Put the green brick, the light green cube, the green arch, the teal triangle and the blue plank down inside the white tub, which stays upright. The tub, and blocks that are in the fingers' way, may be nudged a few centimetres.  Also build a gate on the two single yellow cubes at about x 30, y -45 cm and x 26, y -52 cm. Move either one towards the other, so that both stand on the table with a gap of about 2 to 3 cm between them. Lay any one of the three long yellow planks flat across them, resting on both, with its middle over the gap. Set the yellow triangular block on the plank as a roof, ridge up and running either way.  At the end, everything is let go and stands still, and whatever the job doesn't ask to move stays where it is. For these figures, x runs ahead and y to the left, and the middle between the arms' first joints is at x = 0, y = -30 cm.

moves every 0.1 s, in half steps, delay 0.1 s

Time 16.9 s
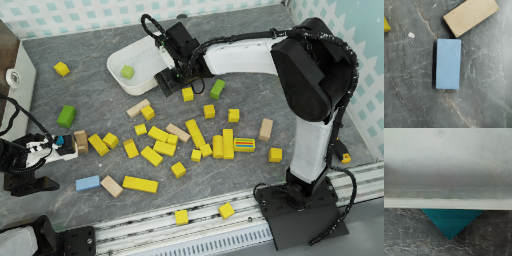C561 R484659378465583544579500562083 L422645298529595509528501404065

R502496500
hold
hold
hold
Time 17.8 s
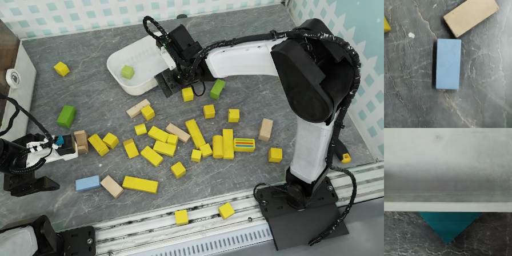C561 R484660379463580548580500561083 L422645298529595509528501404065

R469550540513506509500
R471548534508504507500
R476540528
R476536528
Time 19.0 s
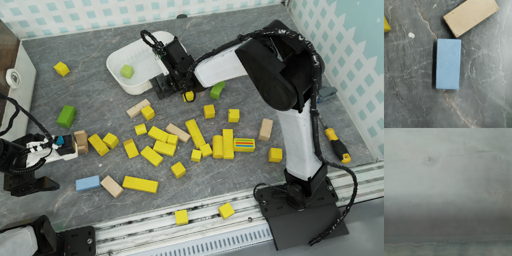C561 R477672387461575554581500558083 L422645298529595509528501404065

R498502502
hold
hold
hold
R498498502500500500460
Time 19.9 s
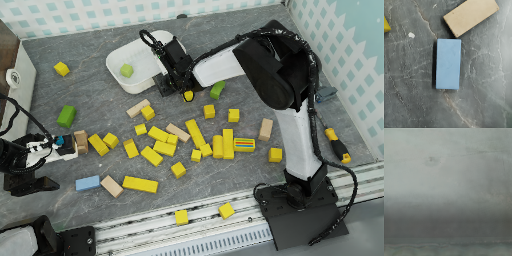C561 R476672387461574554581500558055 L422645298529595509528501404065

R502504498498500498460
R502504498
R502504496
R502504496
R502504498
R502502498
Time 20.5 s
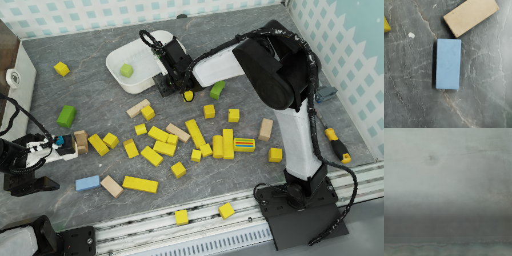C561 R477672387461575554581500558055 L422645298529595509528501404065

hold
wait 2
R504482494
R509462489
R518416477
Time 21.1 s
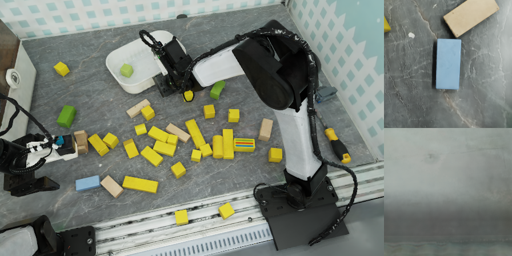C561 R477672387461575554581500558055 L422645298529595509528501404065

R525370468
R516336479
R509330493506500504490
R478388528
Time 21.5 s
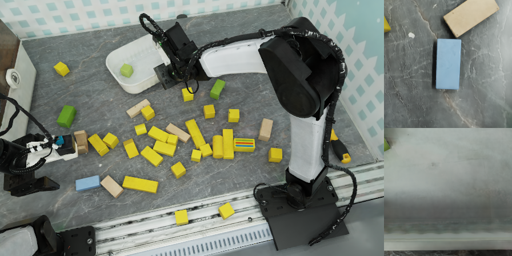C561 R479655385461575554581501558055 L422645298529595509528501404065

R462450555
R439520586494498494490
R426574601493496489490
R430600603493496489490
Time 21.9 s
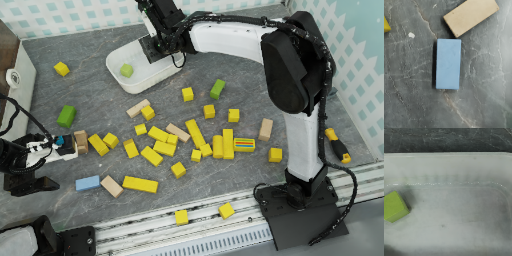C561 R469644397459572556582501558055 L422645298529595509528501404065

R430596599494494494490
R451588566498494498490
R469584540
R489572511
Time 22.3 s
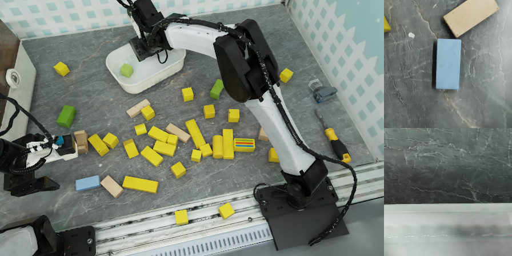C561 R459662412462575554582500558055 L422645298529595509528501404065

R489554507
R491528507504496502490
R494512506504496502490
R496508504
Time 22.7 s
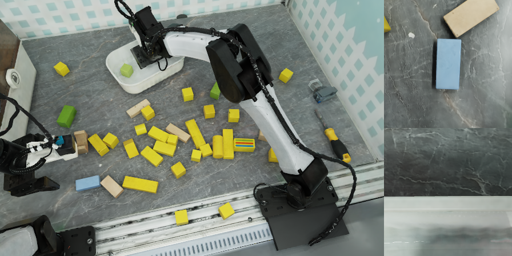C561 R458670412462576553581500558055 L422645298529595509528501404065

R496506502
R496506502
R496506502
R498508500
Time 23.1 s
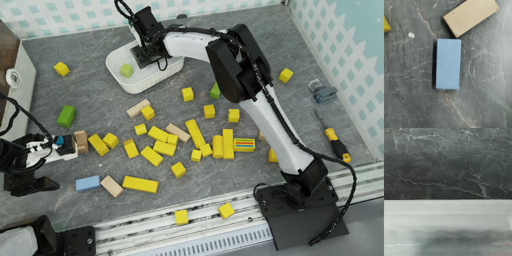C561 R457670413462575553581500558056 L422645298529595509528501404065

R500510500
R502510498
R504510498
R504506498
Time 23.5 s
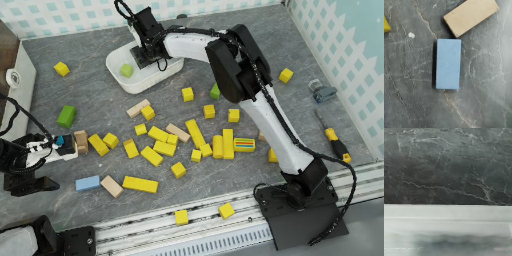C561 R457670413460575553580500560056 L422645298529595509528501404065

hold
hold
hold
hold
R500498500500500500514 L506520502
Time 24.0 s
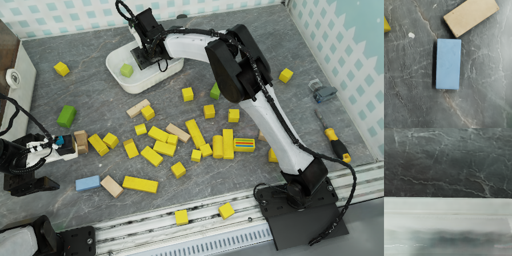C561 R457671413461575553580500560056 L422645298529595509528501404065

R500498500500500500512 L514538503500502500500
R500498500500500500511 L525580508500504500500
L535610515500504500500
R500478500500502500500 L530608522
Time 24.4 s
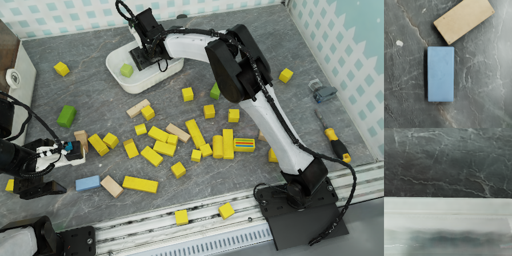C561 R457671413461575553580500560067 L426652297530595506524498403065

R500460500 L522590532508496503500
R504414496498508500500 L513566539512492503500
R506366496498512502500 L511556535512494503500
R534340477498526504500 L508550529510494503500
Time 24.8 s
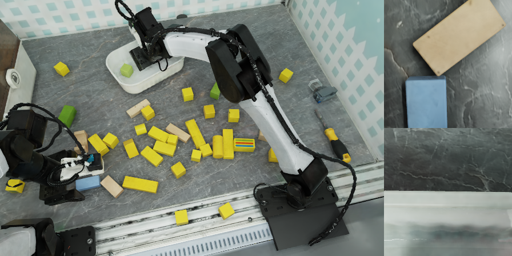C561 R458670412463577551581500559067 L430666298531595504522497403065

R566332453494538504500 L508550523508494503500
R610370424490550503500 L503536518506494502500
R632416406488558501500 L499522514506496502500
R645470393484564499500 L495510514506496502500
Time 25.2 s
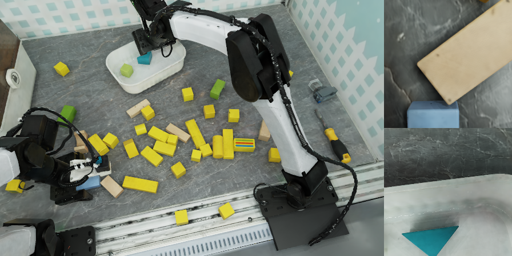C561 R468650406470578554589503545067 L432672300531595506523498403065

R643494395484566499500 L496508506
R640496396486566501500 L496508502
R640488400488568501500 L496508500
R638478404492566503500 L496508498
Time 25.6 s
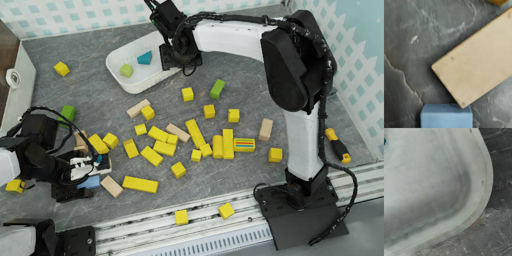C561 R491653389489585551599503516067 L432672301531595508524501403065

R636480406492566501500 L496506498
R616496421490570499500 L498504498
R595510439486574497500
R563518461486568497500
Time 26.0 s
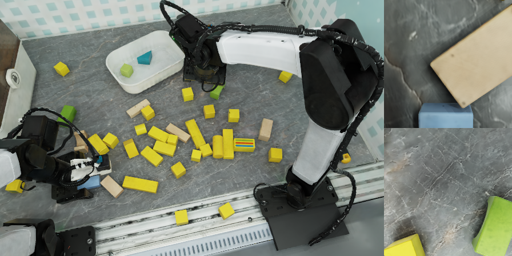C561 R509653375503589546599504486067 L432673301530595508525501403065

R548522472486558495500
R533516483490540493500
R523500492496526494500
R516486497502516494500
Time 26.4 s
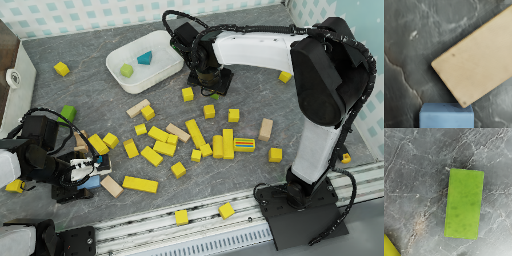C561 R513658371513592538593502463067 L432673301530595508525501403065

R514480499504510494500
R514482499503506492500
R514482499503506492500
R512484499502504494500
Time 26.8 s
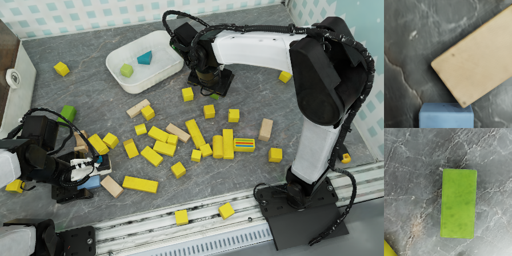C561 R514657371515592537591502459067 L432673301530595508525501403065

R508490499
R506496498
R502496500
R500496502
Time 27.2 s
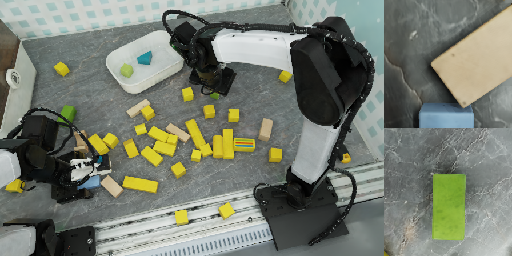C561 R516656371518591537590500457067 L432673301530595508525501403065

R498496502
R496496500
R496496500
R498496502
R498496502
R498496502
R498496500
R498496502
L500500500500500500460
L500500500500500500460
L500500500500500500460
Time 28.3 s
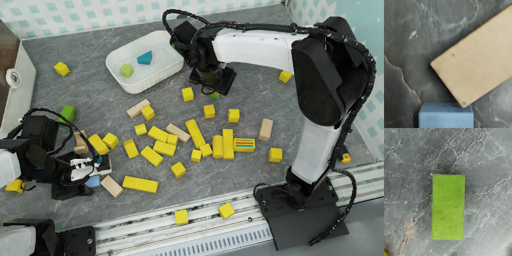C561 R516655371518591538590500457067 L432673301530595508525501403037

L500500500500500500473
L500500500500500500474
L500500500500500500474
L500500500500500500474
